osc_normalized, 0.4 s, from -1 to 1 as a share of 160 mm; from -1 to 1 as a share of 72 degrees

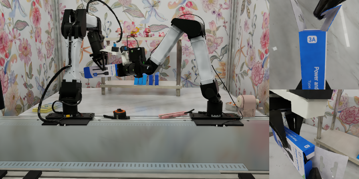R 270 117 187, 83 55 -9, 56 -83 6, 0. L 305 205 187, -9 -30 -95, -97 26 1, 21. Camera -1071 -17 333, 98 4 -19, 4 -100 -1

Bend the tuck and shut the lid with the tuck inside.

[-0.087, -0.130, -0.006, -0.006, 0.001, -0.059, 1.00, 0.000, 0.000, 0.000, 0.000, 0.000, 0.000, 0.59]
